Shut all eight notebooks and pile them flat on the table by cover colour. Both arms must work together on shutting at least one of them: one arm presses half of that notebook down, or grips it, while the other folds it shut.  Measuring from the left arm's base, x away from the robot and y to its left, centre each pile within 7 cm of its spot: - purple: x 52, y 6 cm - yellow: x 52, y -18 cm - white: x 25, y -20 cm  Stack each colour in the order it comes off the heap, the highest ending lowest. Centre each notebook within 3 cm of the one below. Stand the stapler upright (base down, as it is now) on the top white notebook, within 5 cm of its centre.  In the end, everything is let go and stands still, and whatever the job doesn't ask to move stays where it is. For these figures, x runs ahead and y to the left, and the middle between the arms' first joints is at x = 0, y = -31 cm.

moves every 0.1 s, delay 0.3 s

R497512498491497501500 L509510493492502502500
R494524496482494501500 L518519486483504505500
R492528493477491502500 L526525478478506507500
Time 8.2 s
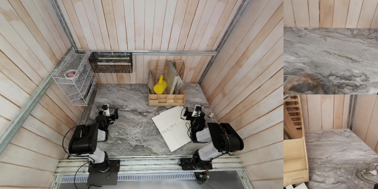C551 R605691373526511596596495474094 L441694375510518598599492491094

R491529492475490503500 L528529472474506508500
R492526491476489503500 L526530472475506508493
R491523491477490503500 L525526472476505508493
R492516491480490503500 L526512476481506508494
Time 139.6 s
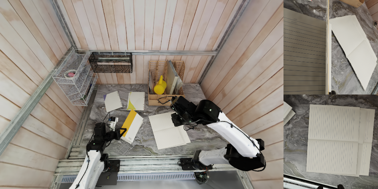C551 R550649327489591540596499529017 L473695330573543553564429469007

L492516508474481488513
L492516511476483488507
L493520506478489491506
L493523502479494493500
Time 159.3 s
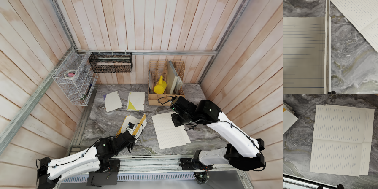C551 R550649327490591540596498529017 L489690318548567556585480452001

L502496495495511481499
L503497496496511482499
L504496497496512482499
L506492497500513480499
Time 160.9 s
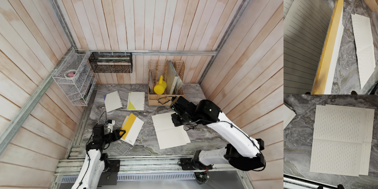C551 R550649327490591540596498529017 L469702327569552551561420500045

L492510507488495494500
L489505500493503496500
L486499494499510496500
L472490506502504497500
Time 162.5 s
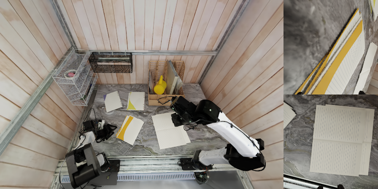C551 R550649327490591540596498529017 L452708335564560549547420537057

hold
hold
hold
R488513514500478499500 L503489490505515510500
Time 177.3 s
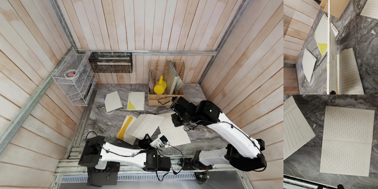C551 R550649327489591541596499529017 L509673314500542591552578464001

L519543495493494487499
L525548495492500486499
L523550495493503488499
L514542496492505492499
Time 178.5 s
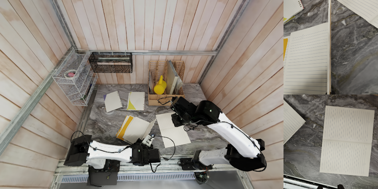C551 R550650327489591541596498529017 L507690314520565573585526454001

L482501498484511479499
L485503497486510481499
L487505497487509482499
L492505495489510484499
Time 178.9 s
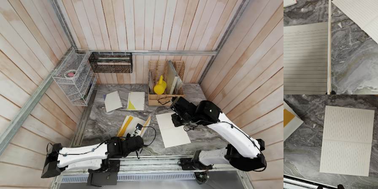C551 R550650327489591541596498529017 L497686317541568561586493449001

L494504495490510484499
L497503495491510484499
L499501496492510484499
L500503496493510485499
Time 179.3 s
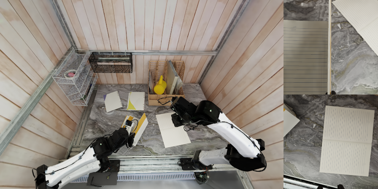C551 R550650327489591541596498529017 L489687319556563554582469452001

L500504496493510484499
L502499496496512482499
L503494496498513481499
L501494499500512480499
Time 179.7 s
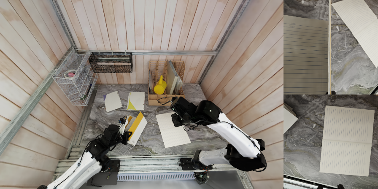C551 R550650327489591541596498529017 L484689322565558550576452456001

L497496502500510480499
L489509506492501483514
L484519507484493486506
L484521506476484488532
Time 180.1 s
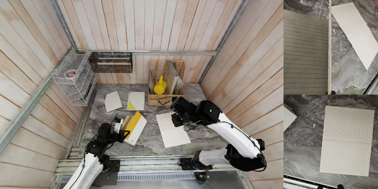C551 R550650327489591541596498529017 L480691324574548547567438459001

L484522504468476489527
L490514506470477489529
L492511509473479489513
L492512511476482490513
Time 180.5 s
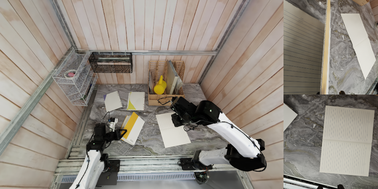C551 R550650327489591541596498529017 L473696328573546551562425479027

L492512513479484490506
L492516508480490492506
L492520503481494494500
L488515495487503496500
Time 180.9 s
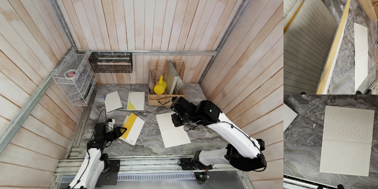C551 R550650327489591541596498529017 L471700331568552552555417511053

L486505490494510497500
L472495504498503498500
L462491515498496498500
L475492512498496498500
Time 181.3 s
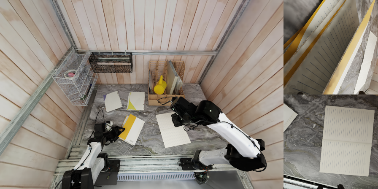C551 R550650327489591541596498529017 L465709332565559548550420533057

L492495503498501497500
L507497494498505496500
L508498493497505496500
L508498494497504496500
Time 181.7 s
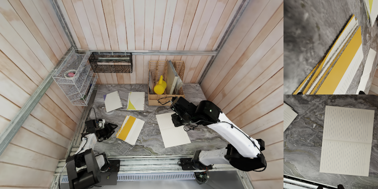C551 R550650327489591541596498529017 L453707337560560553548420537057

L508498495497504496500
L506498496497503496500
L504498497498502497500
L503499498
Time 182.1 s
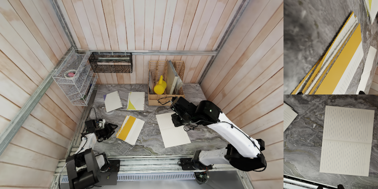C551 R550650327489591541596498529017 L453707337561560551548420536057

L502500499
hold
hold
hold
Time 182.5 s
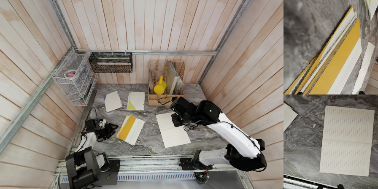C551 R550650327489591541596498529017 L454707336564559549546419537057

hold
R490512512499481499500 L503489490505515510500
R481523524498462497500 L506479479509530519500
R477536534499449495500 L507473482514536529500
R474540537500440494500 L508477485516535535500
R478543539500443494500 L519486488517529536500
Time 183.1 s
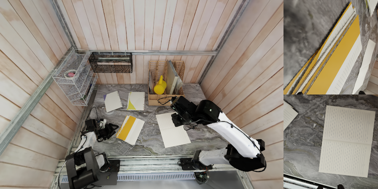C551 R550651329488591539594498534017 L455705335566560546551420532057

R484543540499448493500 L525491495518522535500
R490548538496454492500 L532496495519521533500
R495552535494456490500 L533497499519520531500
R498552533492458490500 L534494500521520530500
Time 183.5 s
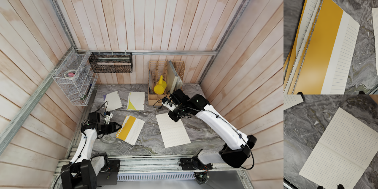C551 R548664341482595526569493572017 L463695332561571534577437491057

R499549533492459491500 L535488502524522529500
R498544534492459492500 L540485503527523528500
R498542533491460493500 L544485505528524528500
R498543533490462493500 L550487506531524528500
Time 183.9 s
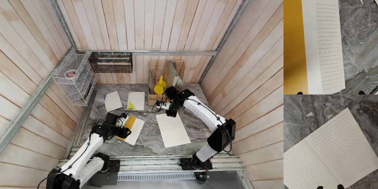C551 R549682353488599509535496593017 L479694325552581527580465451057

R500544531489464492500 L554487508534523527500
R501545529491470492500 L558492505538520526500
R501545528493475493500 L561495502541519524500
R505542516494487495500 L561503496542520525500
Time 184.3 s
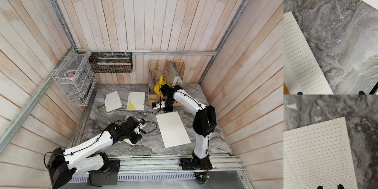C551 R548696368494600498500502600017 L499691319540587528559498420057

R508540506493496496500 L560507493543520526500
R508526498494500497500 L561509490542521526500
R505516496496500498500 L562509488541522526500
R502510494496499499500 L562511487536520520500
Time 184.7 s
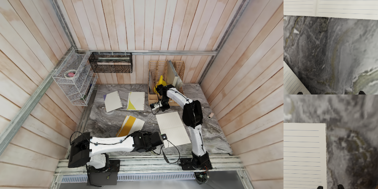C551 R548710378501600493480507598017 L521695311528585544525538411057

R501508493496499499500 L560515485531518516500
R502508492496499498500 L547522490521511508500
R502508492496500498500 L537526494513506501500
R502508492496500499500 L515525506508501500500
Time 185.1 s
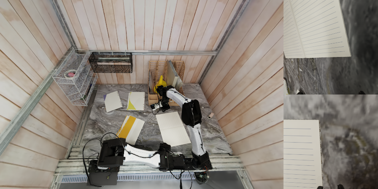C551 R549713380501600492481508598017 L543704301523575562486566426057

R502507492496500499500 L502522513506498501500
R501505494497500499500 L498511515506496500500
R500502496 L496507513505496500500
R501500497 L494505513505496501500
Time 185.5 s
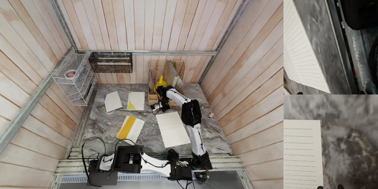C551 R549715379502600490480510598017 L553714296525571566474570434057

R501499497 L494506513505496501500
R500499498 L493506513505496501500
R500498499 L493506513505496501500
R500498499 L493505511505497501500
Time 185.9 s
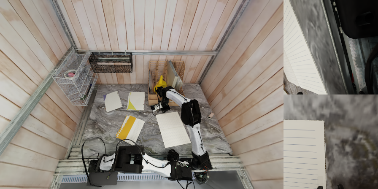C551 R549716378503599489481511597017 L554715296526571566475571434057

L494504507504498501500
R499498500 L497501502
hold
hold
